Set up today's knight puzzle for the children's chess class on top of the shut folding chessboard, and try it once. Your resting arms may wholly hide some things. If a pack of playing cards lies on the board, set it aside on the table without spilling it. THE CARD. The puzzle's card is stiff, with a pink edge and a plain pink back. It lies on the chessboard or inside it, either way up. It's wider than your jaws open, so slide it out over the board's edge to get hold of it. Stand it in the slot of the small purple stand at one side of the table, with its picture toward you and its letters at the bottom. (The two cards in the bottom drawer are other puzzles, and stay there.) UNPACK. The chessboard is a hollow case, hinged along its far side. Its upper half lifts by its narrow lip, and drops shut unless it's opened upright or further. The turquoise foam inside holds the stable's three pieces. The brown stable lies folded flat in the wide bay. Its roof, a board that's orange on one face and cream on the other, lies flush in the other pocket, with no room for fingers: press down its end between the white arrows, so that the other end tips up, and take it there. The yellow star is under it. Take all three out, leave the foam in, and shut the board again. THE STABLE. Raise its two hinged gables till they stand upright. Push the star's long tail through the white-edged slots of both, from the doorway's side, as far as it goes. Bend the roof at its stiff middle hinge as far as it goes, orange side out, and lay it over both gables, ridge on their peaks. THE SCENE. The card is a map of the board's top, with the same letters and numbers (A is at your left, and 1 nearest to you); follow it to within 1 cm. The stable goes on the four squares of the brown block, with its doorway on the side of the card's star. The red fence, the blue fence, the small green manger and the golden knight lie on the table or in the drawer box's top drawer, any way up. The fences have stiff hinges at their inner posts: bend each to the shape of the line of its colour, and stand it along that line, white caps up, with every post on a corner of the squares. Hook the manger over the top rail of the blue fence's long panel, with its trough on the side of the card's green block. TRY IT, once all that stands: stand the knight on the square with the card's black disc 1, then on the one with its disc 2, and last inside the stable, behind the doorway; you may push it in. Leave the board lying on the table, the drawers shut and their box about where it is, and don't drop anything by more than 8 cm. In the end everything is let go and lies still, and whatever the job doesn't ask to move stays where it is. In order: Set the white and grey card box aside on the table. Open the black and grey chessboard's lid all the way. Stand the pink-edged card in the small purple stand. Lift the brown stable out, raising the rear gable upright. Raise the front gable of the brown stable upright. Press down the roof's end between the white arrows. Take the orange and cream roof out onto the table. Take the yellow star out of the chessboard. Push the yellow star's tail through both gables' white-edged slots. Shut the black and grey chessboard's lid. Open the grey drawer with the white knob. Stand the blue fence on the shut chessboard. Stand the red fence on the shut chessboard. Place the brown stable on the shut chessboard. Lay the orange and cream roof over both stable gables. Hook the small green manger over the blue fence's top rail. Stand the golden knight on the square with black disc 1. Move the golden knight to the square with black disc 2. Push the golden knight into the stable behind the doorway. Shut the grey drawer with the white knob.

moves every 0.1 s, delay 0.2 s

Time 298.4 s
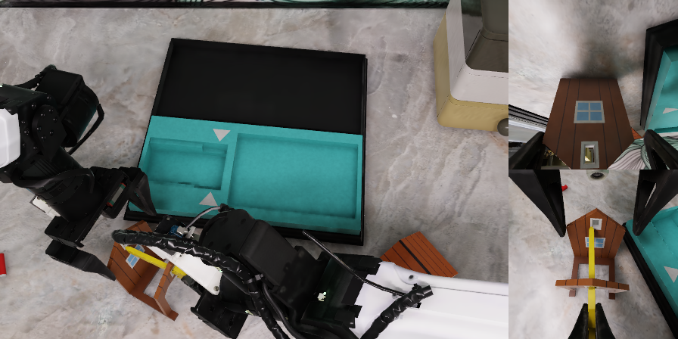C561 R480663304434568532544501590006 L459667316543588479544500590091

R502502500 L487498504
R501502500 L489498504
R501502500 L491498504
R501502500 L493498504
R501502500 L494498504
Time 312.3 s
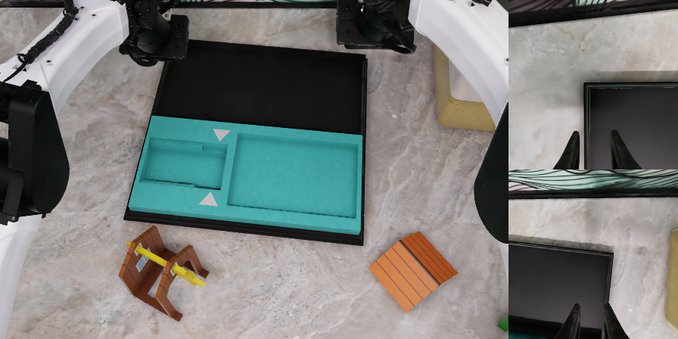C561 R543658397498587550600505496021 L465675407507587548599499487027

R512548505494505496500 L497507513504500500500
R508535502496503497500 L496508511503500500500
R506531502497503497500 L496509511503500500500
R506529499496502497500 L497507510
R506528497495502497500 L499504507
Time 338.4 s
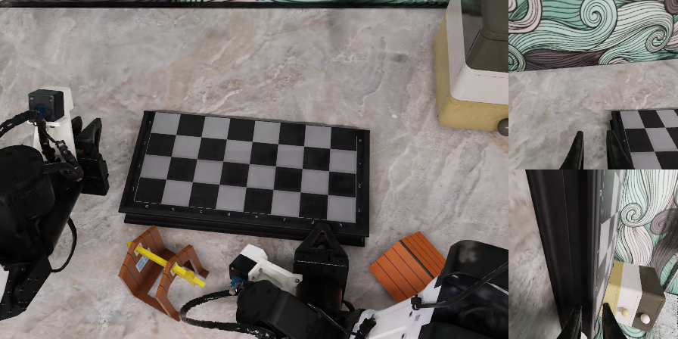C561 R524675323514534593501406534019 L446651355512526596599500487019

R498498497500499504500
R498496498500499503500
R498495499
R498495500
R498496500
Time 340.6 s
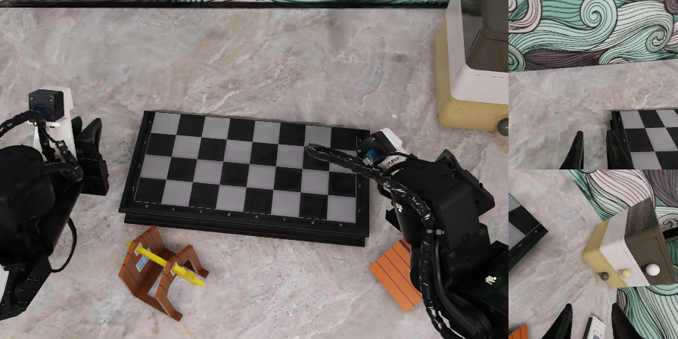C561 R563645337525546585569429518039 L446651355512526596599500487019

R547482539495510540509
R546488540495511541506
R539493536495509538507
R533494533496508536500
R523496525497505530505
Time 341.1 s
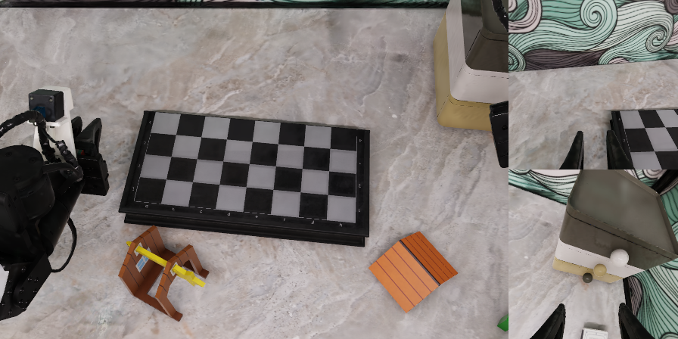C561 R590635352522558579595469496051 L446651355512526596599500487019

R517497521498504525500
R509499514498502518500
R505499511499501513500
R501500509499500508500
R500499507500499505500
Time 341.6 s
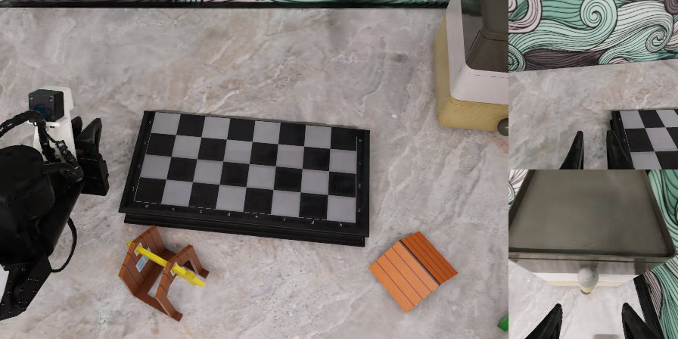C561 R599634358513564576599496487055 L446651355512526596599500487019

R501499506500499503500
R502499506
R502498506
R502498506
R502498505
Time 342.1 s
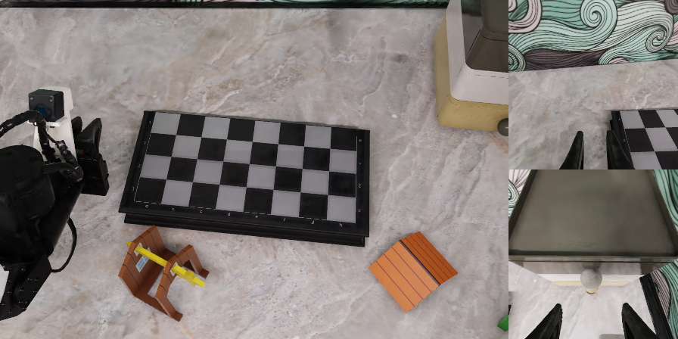C561 R599634359510564576599499487055 L446651355512526596599500487019

R501499504
hold
hold
hold
hold
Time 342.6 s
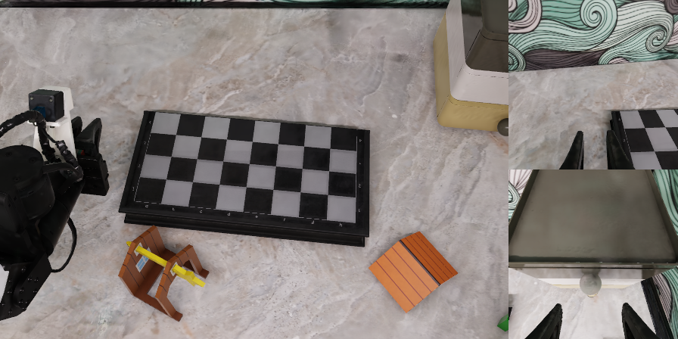C561 R599634360509564576599500488055 L446651355512526596599500487019

R500504504
R500508508
R500512513
R500512516
R501510519
R501508520504500499500
R500505518504500499500
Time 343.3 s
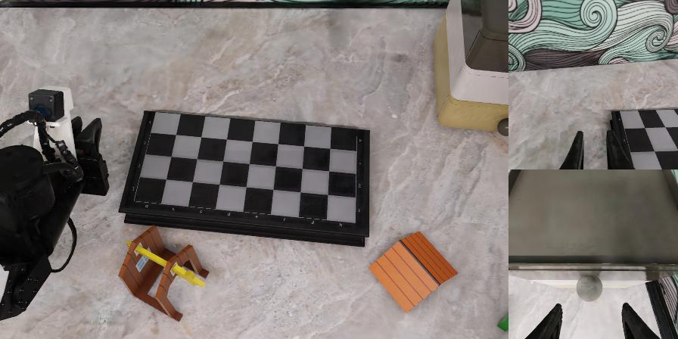C561 R600640363508567574599501488055 L446651355512526596599500487019

R499502516504500498500
R499498513504500498500
R499496511504500498500
R499495508504500498500
R499496506503500498500
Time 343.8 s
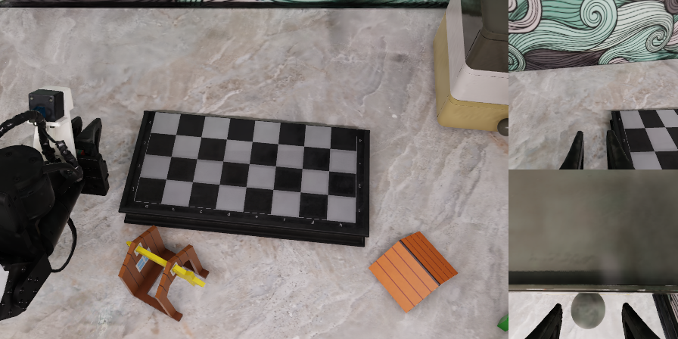C561 R600644367508567574599501488055 L446651355512526596599500487019

R499496505503500499500
R499497505
R499497505
R499497504
R499498502501500499465
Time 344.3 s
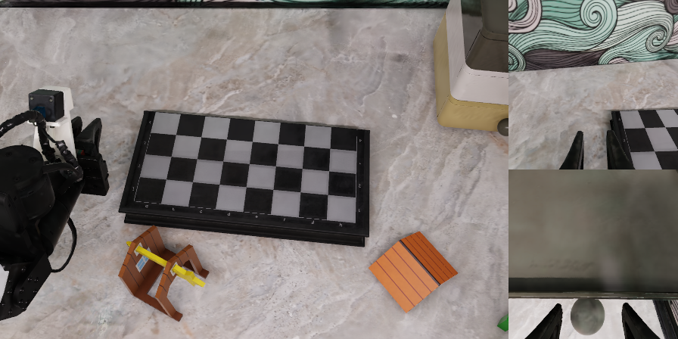C561 R600643368508565575599501488055 L446651355512526596599500487019

R500499501501500499465
R500499501501500499480
R500500501500501499493
R500499501500501499493
R501499501500501499493
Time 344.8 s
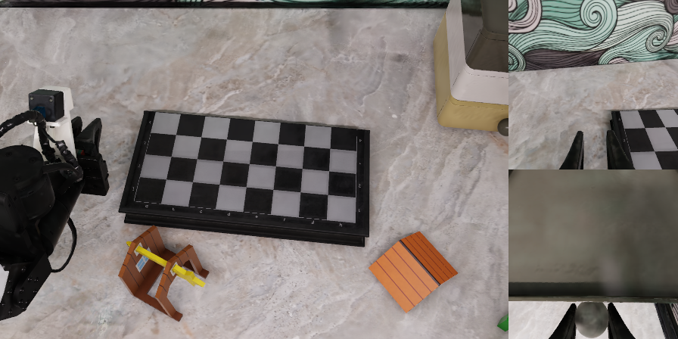C561 R600643368508565576599501489028 L446651355512526596599500487019

R501499500
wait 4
R501500494
R501500488
R500500474
R499500461
R498500451
R498501450
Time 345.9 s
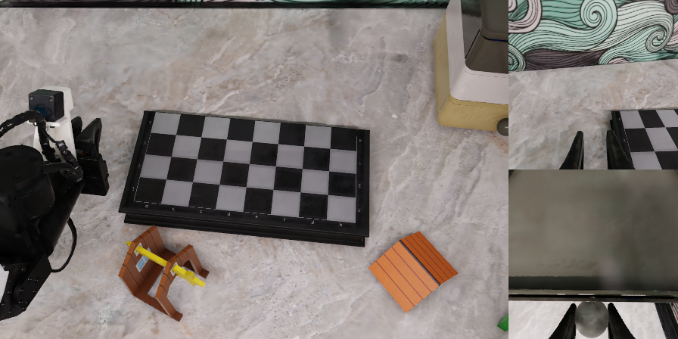C561 R599643365509564576599501488028 L446651355512526596599500487019

R497501451
R498501451
R498501451
R498501450
R498501454
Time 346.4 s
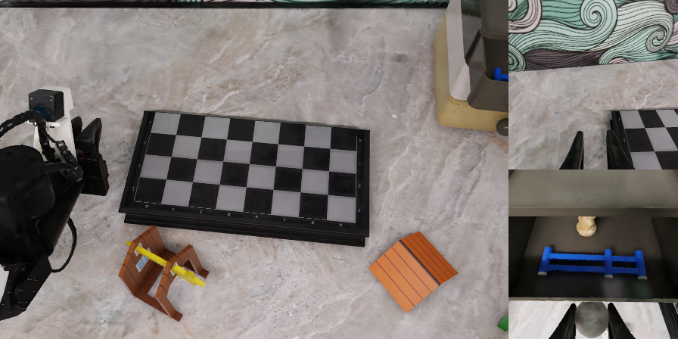C561 R596643348509564576599501487028 L446651355512526596599500487019

R499501459
R500501469
R500500476
R501500483
R501501486
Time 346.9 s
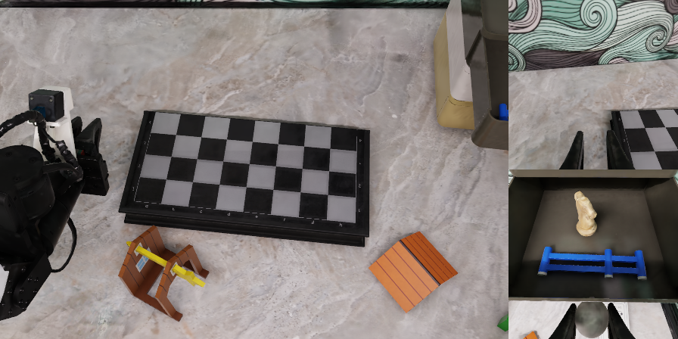C561 R595643335509564576599501488028 L446651355512526596599500487019

R501501489
R502501491
R502500492500500500523
R502500493500500500523
R501501493500500501516
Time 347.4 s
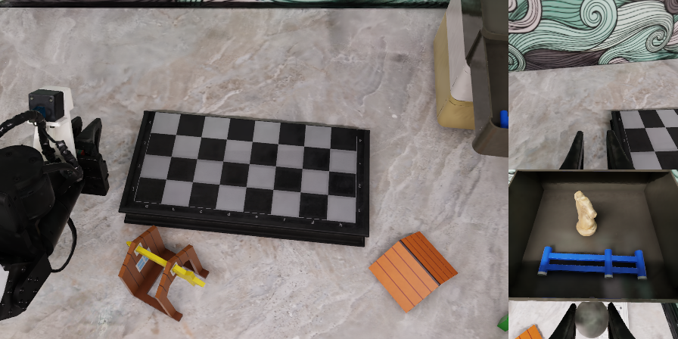C561 R595642333509565576599500488034 L446651355512526596599500487019

R499502494
R497504495
R495506495499498502500
R495507496498498502500
R496507496498498502500
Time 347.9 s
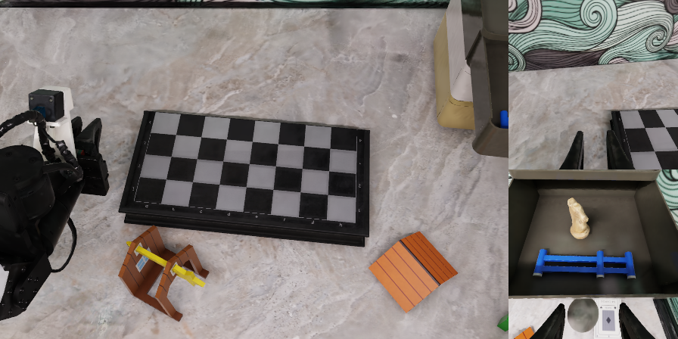C561 R596641332511563577599499486050 L446651355512526596599500487019

R498504498
R499503499
R499503499
R500502499
R500502500
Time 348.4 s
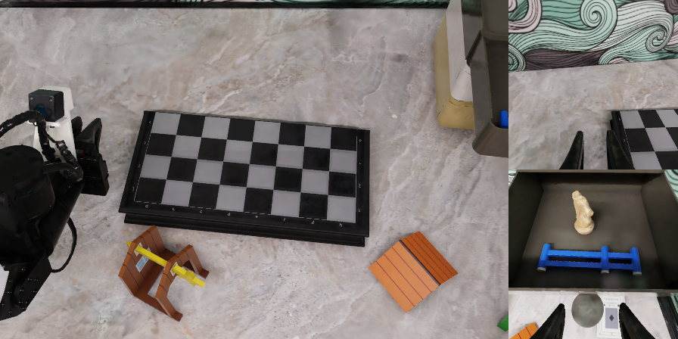C561 R595642332509564577599501488050 L446651355512526596599500487019

hold
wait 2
R500495496
R500490492
R499481488
R499472487
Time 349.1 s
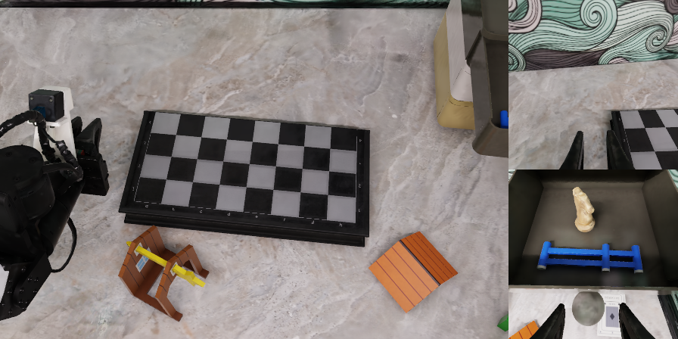C561 R595643330508565575599501488050 L446651355512526596599500487019

R499460500
R499454513
R502458522506498497500
R505466525510498495500
R508473526513494490500
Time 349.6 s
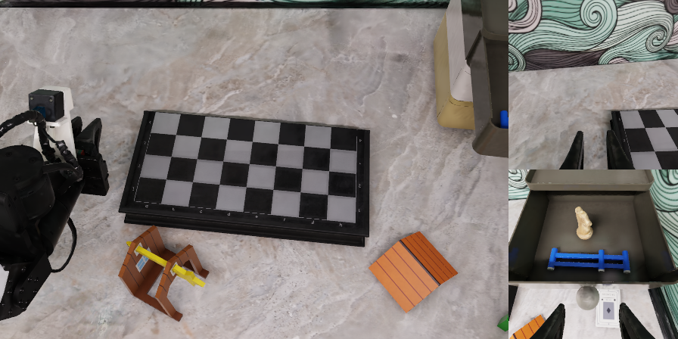C561 R596631331509563577599500488050 L446651355512526596599500487019

R511469533516490486500
R513467538515484480500
R514466539513480477500
R513466537510476474495
R511468534506475472495
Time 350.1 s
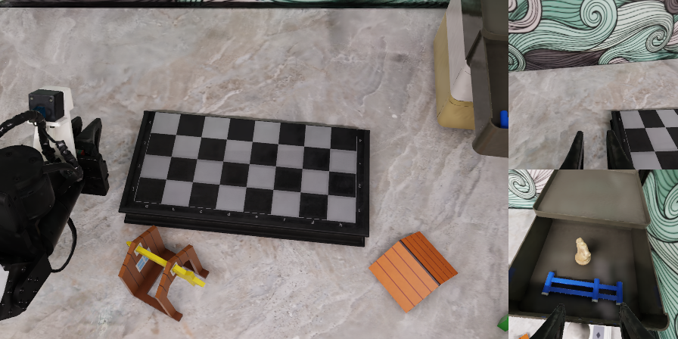C561 R599628340507557582599488500050 L446651355512526596599500487019

R508475528501475471495
R506482523497475472500
R505491516492476474500
R504498511488478475500
R502503507485479477495
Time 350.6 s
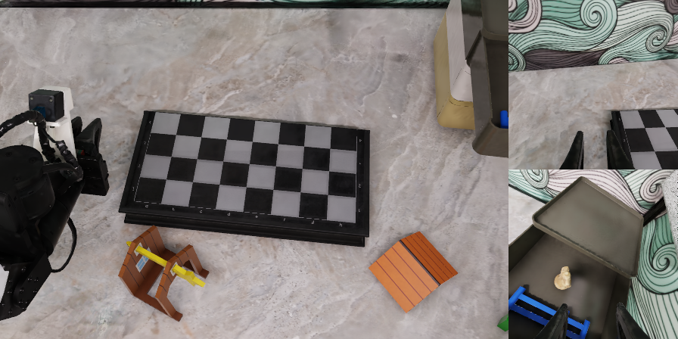C561 R604622352500557582586459529044 L446651355512526596599500487019

R501506504483480478495
R503509500481481479500
R502512498480481479500
R501515495478482481500
R500517493477482482500
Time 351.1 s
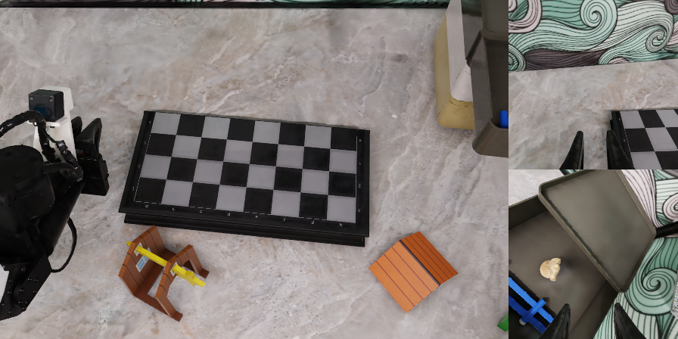C561 R607623355499572569564447556040 L446651355512526596599500487019

R500519490475482483495
R500520487474482484495
R500521483473483486500
R499522480472483488500
R498524475470484490500
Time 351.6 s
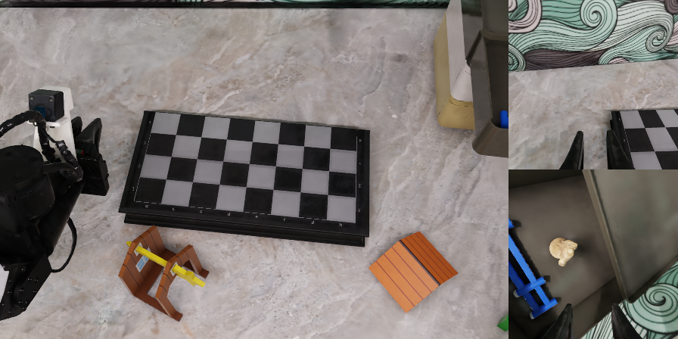C561 R608629355501588547539456581036 L446651355512526596599500487019

R496525472469485492500
R494525469469487496500
R493523467471490498500
R494517470476493500500
R494511474481495501500
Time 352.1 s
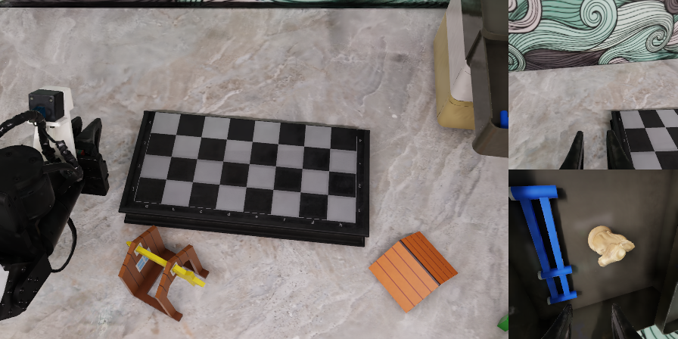C561 R607638350502598518522482596036 L446651355512526596599500487019

R495505481487496500500
R496502487491497500500
R496501490494498500500
R496500493495499500500
R497500494495499500500
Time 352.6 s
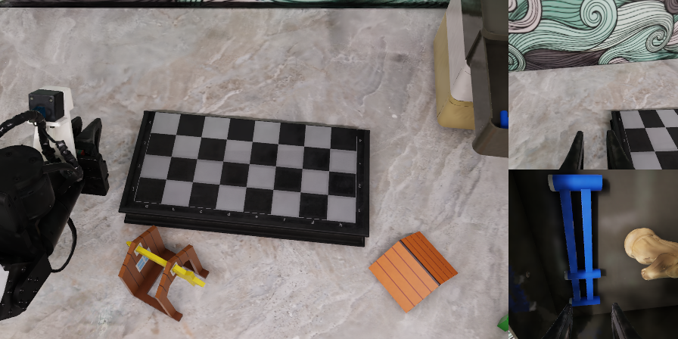C561 R607640345501600506519494598036 L446651355512526596599500487019

R497500493495499500500
R497501495496499500500
R498501496497499500500
R499501498
hold
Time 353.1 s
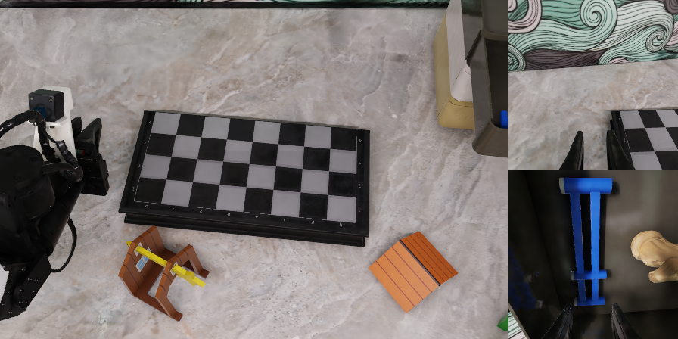C561 R606640343501600503518497598036 L446651355512526596599500487019

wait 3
R500507501499500501500
R500514500497500501500
R500517500497500501500
R500519500
R500516500
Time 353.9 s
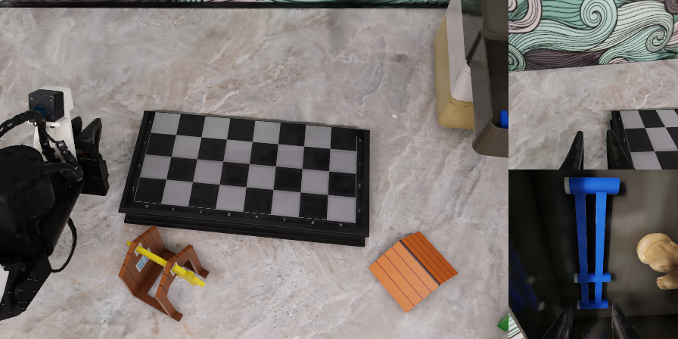C561 R606642343500600500517500598036 L446651355512526596599500487019

R500512501
R500508502
R500506501
R500506500
R500506500
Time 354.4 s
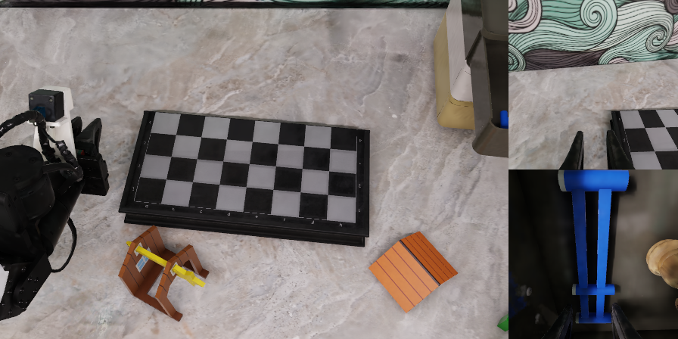C561 R606645343500600499517501598036 L446651355512526596599500487019

R500503500
hold
hold
R500500499500500500465
R499500499500500500465
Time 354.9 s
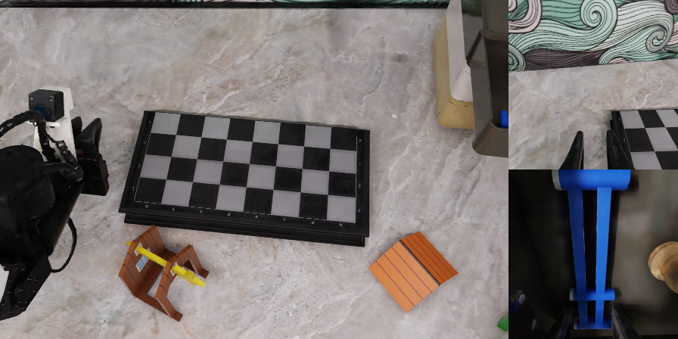C561 R606647343500600499517501598036 L446651355512526596599500487019

R500499499500500500480
R500499499500500500480
R500499499500500500480
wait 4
R500493499502500500490 L504499500500503503500
R500487500503500499490 L509497500501506506500
R500472500507500498490 L518494499503513513500
R500458500511500497490 L526489499505519518500
R500446501515500495490 L535484499509525524500
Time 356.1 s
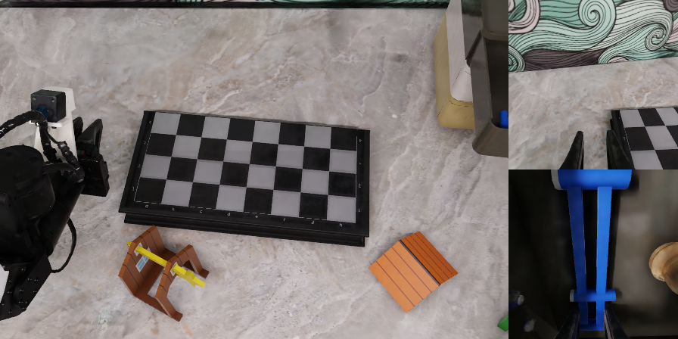C561 R606647343500600499517501598021 L447652354514526595599504484019

R500440502517500495490 L541478499513530528500
R497444502521501497490 L545472499517532530500
R495451502524502499490 L548471498519534531500
R474457503529504505490 L548472497522534531505
R456459508534506509490 L548473496524534531505
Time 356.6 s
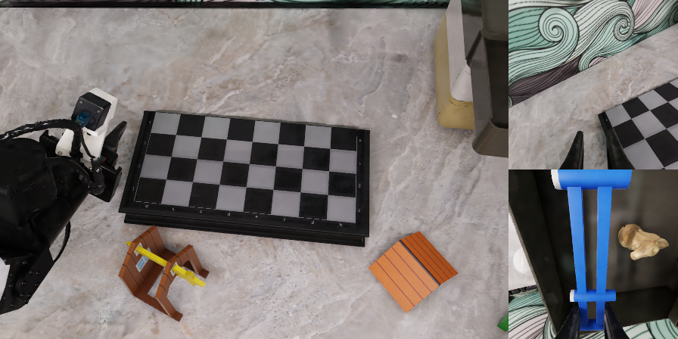C561 R605630342505598517517482597021 L458649354536525590583536457019

R438464514533509513490 L547475494526534530500
R427466519531510516490 L548479494526534529500
R424474522524513518490 L547482493527533528500
R425480520518515519490 L547483493528532527500
R426486519512516518490 L547483492531532525500
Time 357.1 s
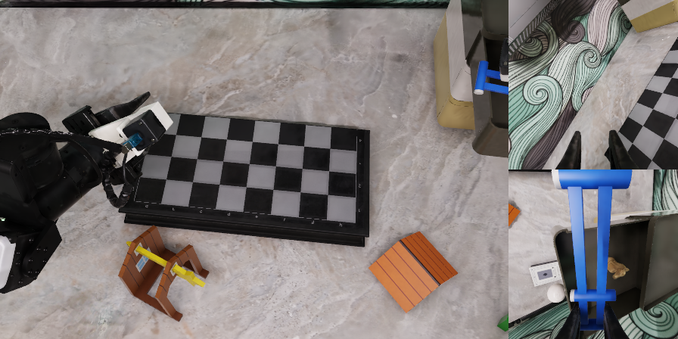C561 R581621340497589545524457587021 L473640353561517577545573449024

R428488516509518517490 L546483491532531524500
R430491514505519516490 L545484491534531522506
R431496514501520516490 L544483490535531520506
R431504515494521515490 L543484490536530518500
R431506516491521514490 L543485489537529516500
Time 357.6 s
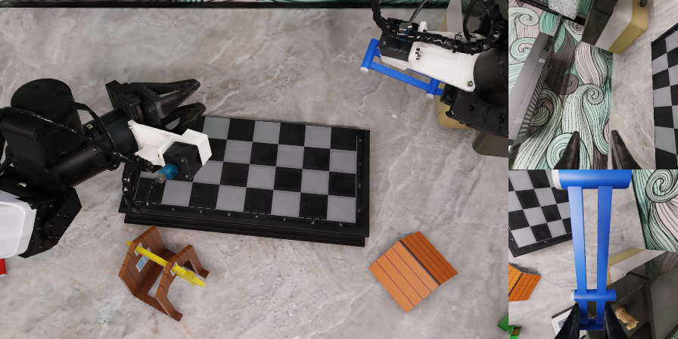C561 R549622342488587548539459583021 L488634353582511557506596473029

R438510512485520511490 L537488488532525513500
R445516507480519508490 L530491489526521510500
R464516504479516505490 L521495490519516507500
R477517500479512503490 L516497492513512505500
R490512496483509503490 L512500493507508503500
